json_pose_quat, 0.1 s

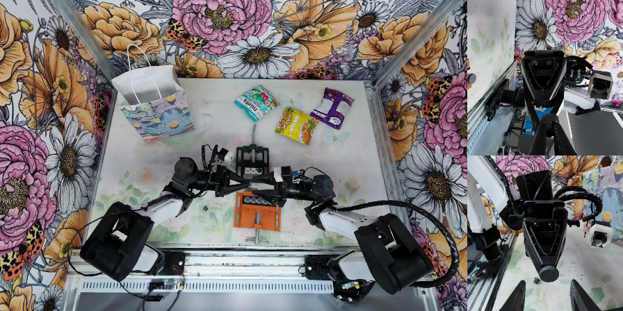R 237 -20 178, 7 100 0, 98 -7 -20, 42. L 240 16 186, -4 -100 -3, 19 -3 98, 9. Camera 58 51 912, 35 0 -94, 4 -100 1
{"right": {"position": [0.237, -0.020, 0.178], "rotation": [0.531, -0.563, -0.427, -0.467], "gripper": 0.042}, "left": {"position": [0.240, 0.016, 0.186], "rotation": [0.693, 0.714, 0.058, -0.081], "gripper": 0.009}}

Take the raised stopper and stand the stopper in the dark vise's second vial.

{"right": {"position": [0.239, -0.013, 0.182], "rotation": [0.531, -0.560, -0.431, -0.467]}, "left": {"position": [0.239, 0.016, 0.187], "rotation": [0.692, 0.714, 0.058, -0.081], "gripper": 0.005}}
